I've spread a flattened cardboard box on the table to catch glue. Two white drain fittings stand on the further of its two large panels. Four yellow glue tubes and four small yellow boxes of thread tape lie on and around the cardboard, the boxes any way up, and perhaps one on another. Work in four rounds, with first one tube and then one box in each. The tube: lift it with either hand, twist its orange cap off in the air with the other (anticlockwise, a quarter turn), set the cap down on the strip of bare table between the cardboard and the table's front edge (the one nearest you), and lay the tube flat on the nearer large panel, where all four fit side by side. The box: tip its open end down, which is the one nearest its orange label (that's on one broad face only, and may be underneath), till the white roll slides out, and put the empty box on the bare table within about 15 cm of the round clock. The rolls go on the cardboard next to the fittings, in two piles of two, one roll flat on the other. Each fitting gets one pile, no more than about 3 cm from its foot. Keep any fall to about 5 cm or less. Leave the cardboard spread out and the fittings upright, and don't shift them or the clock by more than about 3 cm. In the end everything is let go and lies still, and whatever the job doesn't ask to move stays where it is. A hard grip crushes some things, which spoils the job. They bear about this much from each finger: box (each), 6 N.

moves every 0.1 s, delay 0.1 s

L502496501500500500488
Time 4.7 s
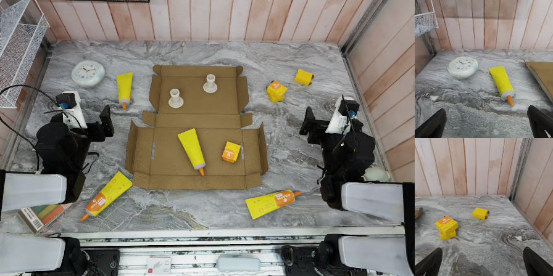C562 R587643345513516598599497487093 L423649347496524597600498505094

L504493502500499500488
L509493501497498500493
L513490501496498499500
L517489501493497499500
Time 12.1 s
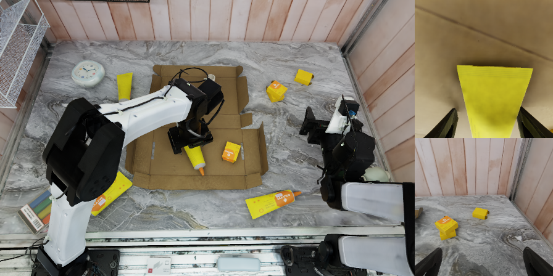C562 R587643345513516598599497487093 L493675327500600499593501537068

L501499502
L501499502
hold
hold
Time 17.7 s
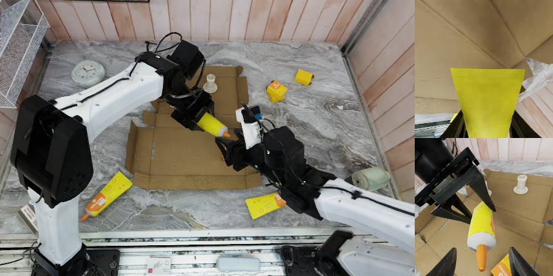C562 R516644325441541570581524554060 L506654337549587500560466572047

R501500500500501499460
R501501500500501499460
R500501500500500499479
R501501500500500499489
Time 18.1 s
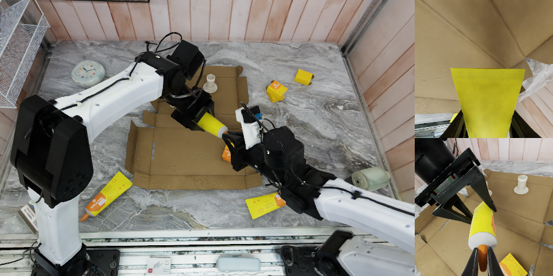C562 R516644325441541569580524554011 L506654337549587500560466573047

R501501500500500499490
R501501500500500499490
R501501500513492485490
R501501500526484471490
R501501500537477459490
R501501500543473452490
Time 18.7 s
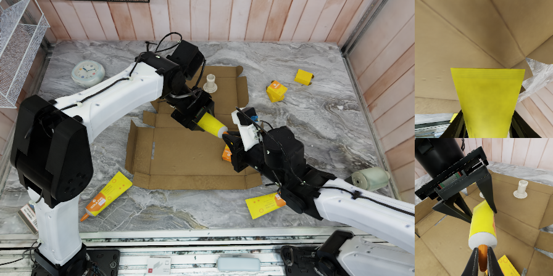C562 R516644325441541569578507562011 L506654337549587500560466573047

R500501500546471449490
R500501500547470448490
R500500500548470448490
R500500500548469447490
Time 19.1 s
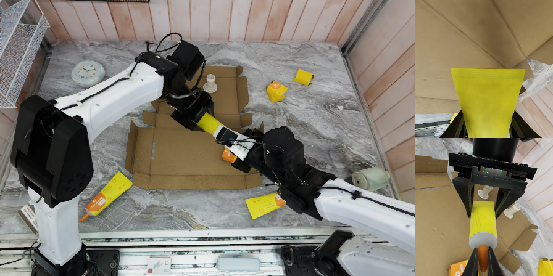C562 R516644325441541570541441569011 L506654337548587500560467573047

R500500500548469447490
R500500500548469448490
R500500500535478462490
R500500500522486476490
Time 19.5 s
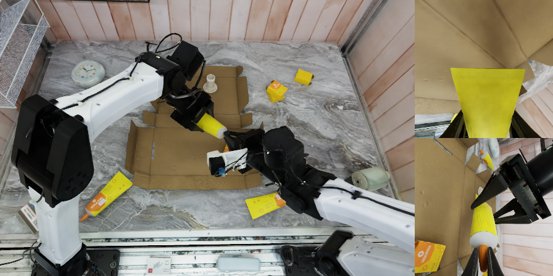C562 R517644325441541570486410541011 L505654337548588499560467573047

R500500500511493488490 L500498501
R500500500506496494490 L500498501
R500500500503498497490 L500498501
R500500500502498498490 L501498501
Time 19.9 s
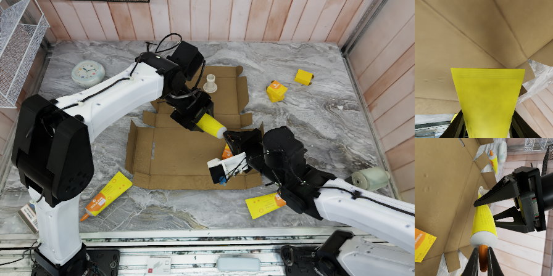C562 R517644325441541570475409533011 L505654337548588499560467573047

L501498501
L501498501
L500498501
L500498501
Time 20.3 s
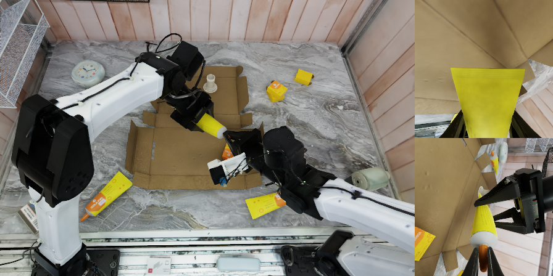C562 R517644325441541570473409531011 L505654337548588499560467573047

hold
L501498501
hold
R502499496
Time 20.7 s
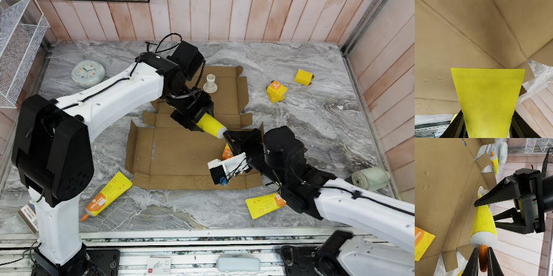C562 R517644325441541570473409531011 L505654337548588500560467573047

R505498493
R510496488
R513494484
R515495480498501499490
R515497479496502497490
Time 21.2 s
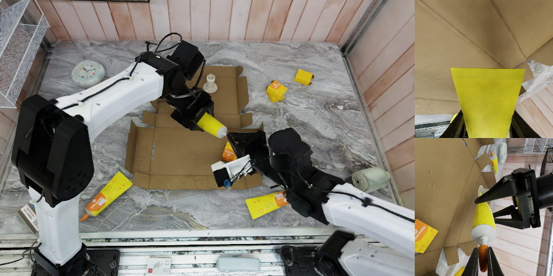C562 R519642322441541570473409531011 L505654337548587500560467573047

R513503478492504494490 L500498500500502501490
R513514477487507490490 L501498500500504503490
R512525478482510485490 L500501498500509506490
R513530479479512482490 L499510494498513510490
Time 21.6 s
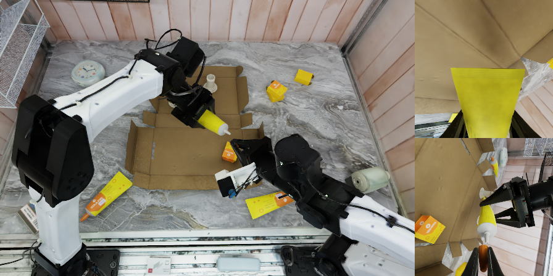C562 R520639315442546567471411535011 L506651339549587502561464571047

R516532479477514481490 L497521487497518514490
R519534477475516479490 L496525482496522517490
R521534474475516479490 L495524480497524519490
R522532473475516479490 L494522481498525519490
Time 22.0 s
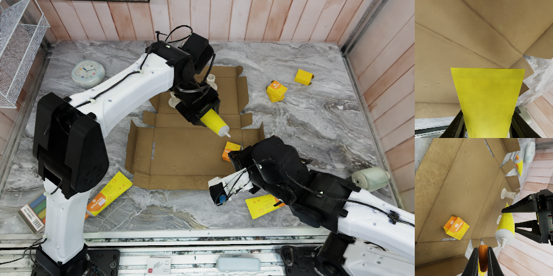C562 R520644309454566560462425554011 L508653339541591498574469560047

R524531472475516480490 L492521480499526519490
R524531471475515480490 L490522480499526520490
R524529469475515481490 L489522481500526520490
R523527468474514481490 L489522483501525520490
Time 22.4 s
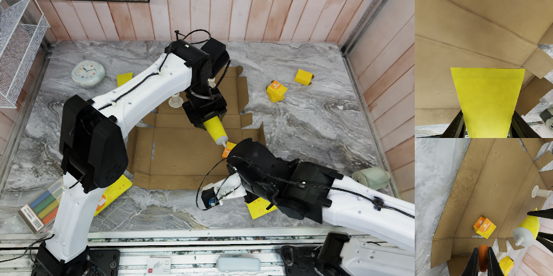C562 R521650302471584546460445574011 L509656337526596494590478539047

R523526466473514482490 L489521484502525519490
R522525464473513482490 L489521485502525518490
R522525462473512483490 L488527486502521517490
R522524462472511484490 L488534488501518515490
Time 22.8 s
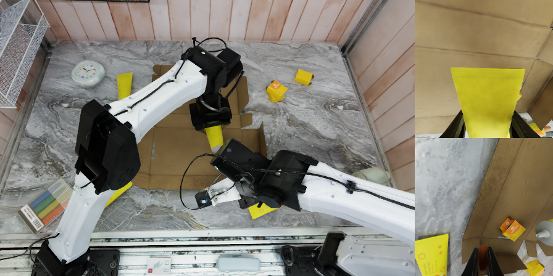C562 R523657294487596526465472589011 L509660334511599497599489513047

R521526465475510486490 L488536490499513513490
R520528469478509487490 L488535492498509510490
R520527475484506489490 L490530494498506508490
R518526480488505491490 L491528494498504507490
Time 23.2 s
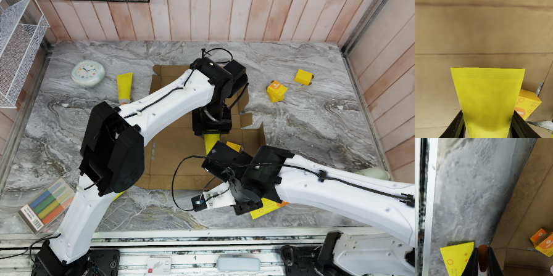C562 R523663289494599510470489595011 L508665333505600498600495504047

R518524484491503492490 L492525493497503506490
R519524486493502492490 L492525492497502506490
R519523487494502492490 L492525491496502506490
R519520488495501492490 L491526491496502506490
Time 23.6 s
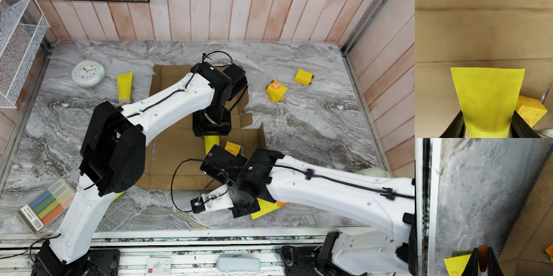C562 R523668287494600505472494596011 L508668334505600499600495502047

R518519489495501492490 L491523491496502506490
R519519489495501492490 L491521490496501506490
R520519488495501492490 L492519491496501505490
R520519488495501491490 L492518491496501505490
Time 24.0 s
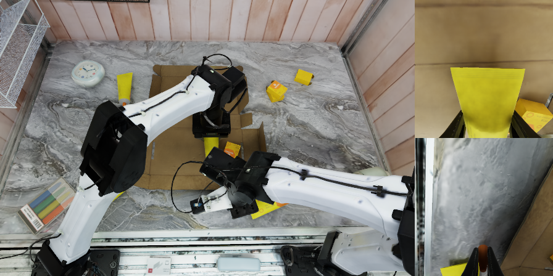C562 R522670287494600505472493596011 L508670333504600499600496502047

R520516488495501491490 L492517490496501505490
R520514488495501491490 L491516490496501505490
R519511489495501492490 L491516489495501506490
R518511490495501492490 L491514489495501506490
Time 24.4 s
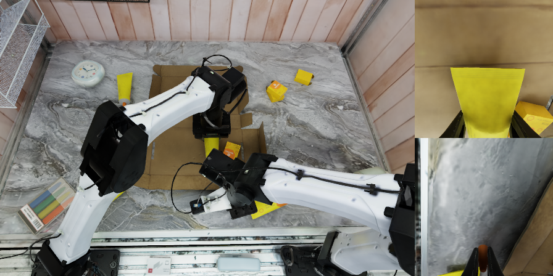C562 R522672287494600505472493596011 L508671333504600499600496502047

R519511489495501492490 L493512491496501505490
R519510489495501492490 L493510492497501504490
R520510488495501492490 L494506494498501503490
R520510488495501492490 L496502497
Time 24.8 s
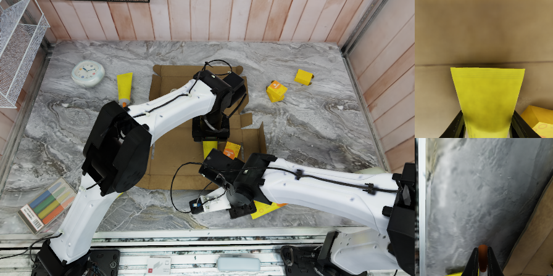C562 R521672288493600505472493596011 L506675331501600496600499501047

R521510488495501492490
R521510488495501491490
R519508489495501492490
R514505492496501494490
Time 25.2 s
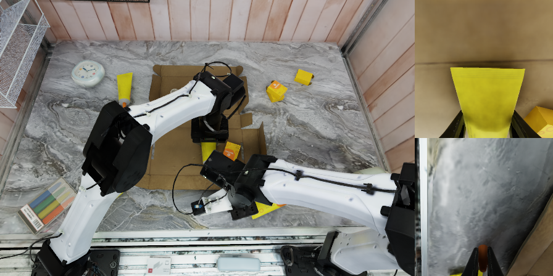C562 R524674286496600504472495596011 L506675331500600496600500501047

R510503494498500496490
R506501497
R502500498
hold
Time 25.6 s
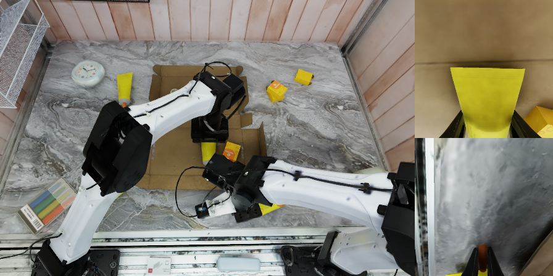C562 R527675284500600501473499596011 L506675331500600496600500501047

hold
hold
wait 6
R499499502500500500524 L501499500500500500524
R499499502500500500524 L501499501500500500524
